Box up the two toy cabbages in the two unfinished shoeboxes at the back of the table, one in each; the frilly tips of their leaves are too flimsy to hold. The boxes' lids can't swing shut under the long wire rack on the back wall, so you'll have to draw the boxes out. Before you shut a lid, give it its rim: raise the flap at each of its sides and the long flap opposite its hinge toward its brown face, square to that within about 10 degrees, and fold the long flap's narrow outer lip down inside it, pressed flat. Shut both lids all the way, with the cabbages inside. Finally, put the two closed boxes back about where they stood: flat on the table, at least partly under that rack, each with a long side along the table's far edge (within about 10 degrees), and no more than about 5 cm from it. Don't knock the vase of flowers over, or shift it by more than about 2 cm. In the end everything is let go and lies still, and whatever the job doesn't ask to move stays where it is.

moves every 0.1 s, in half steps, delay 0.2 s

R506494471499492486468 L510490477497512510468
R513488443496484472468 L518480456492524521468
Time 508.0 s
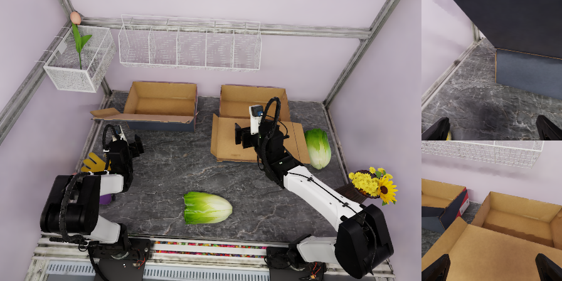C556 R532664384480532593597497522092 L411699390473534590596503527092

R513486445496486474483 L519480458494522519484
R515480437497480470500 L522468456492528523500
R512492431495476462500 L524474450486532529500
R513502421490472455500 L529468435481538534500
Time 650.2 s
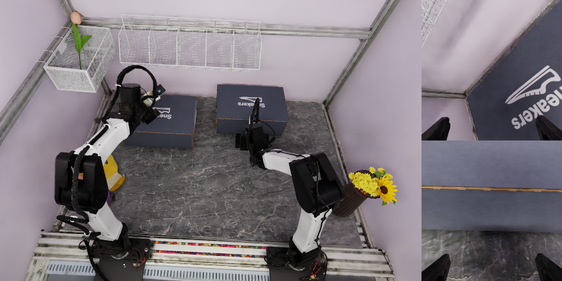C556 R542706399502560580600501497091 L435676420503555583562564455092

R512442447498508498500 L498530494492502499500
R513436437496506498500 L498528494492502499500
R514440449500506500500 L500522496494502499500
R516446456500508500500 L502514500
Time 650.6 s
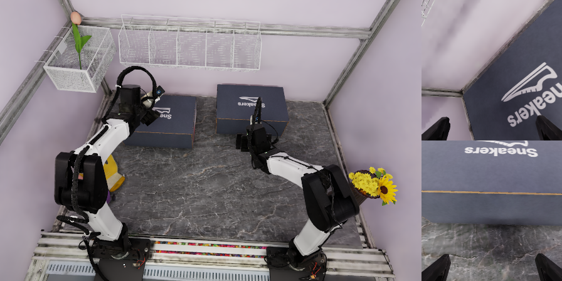C556 R541697392502560580600501498091 L435678419504557582563562454092

R517462458496508498500 L502510502
R515468459496506498500 L500510502
R513466465498506498500 L500506500
R513466469500506498500
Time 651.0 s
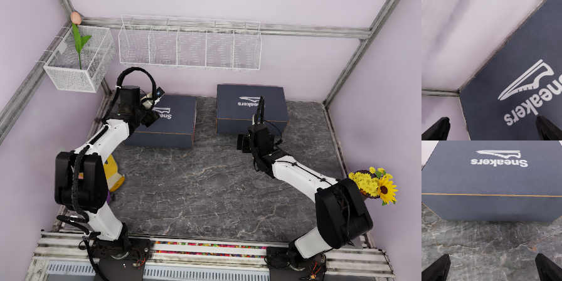C556 R541690387502560580600501497091 L435679419505558581563561452092

R514470473498506498500
R514472477498508500500
R514470479500508500500
R512466481502506502500
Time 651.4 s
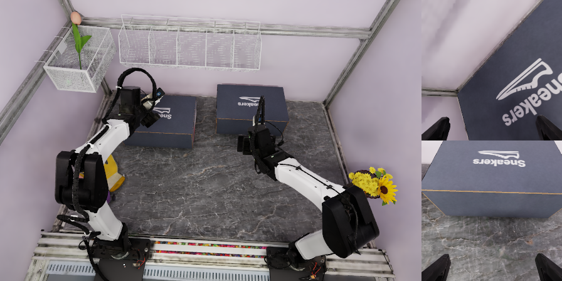C556 R541688383502561579600500497091 L435680419505559581563561452092

R511462483504506502500
R511464487504506502500
R511470491504506502500
R511474493504506500500
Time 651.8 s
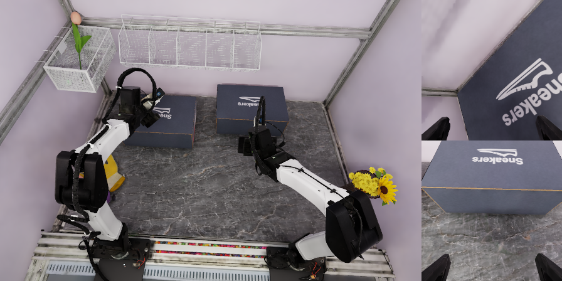C556 R541686381502561579600500497091 L435680419505559581563561452092

R512474495504506502500
R512472497504506502500
R512474497504506502500
R510474499504506502500
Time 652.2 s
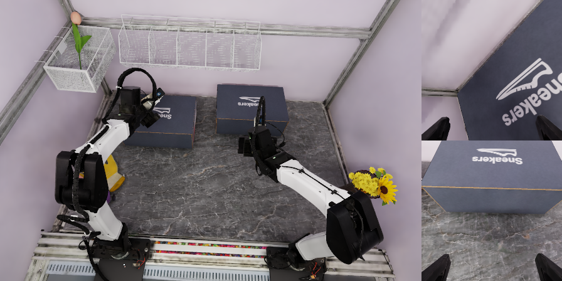C556 R542686381503561579600500497091 L435680419505559581563561452092

R506480501
R502486504
R500492504
R500494502
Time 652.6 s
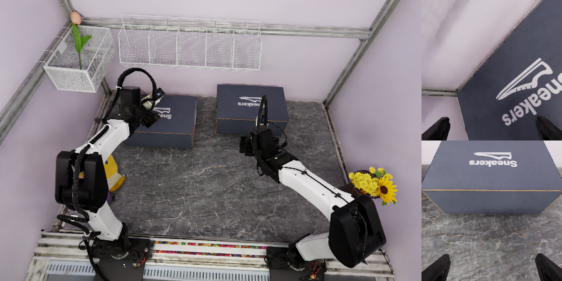C556 R543684380504560580600500494091 L435680419505559581563561452092

hold
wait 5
L506502473499492490500
L513508445498484478500
L515504441500482476500
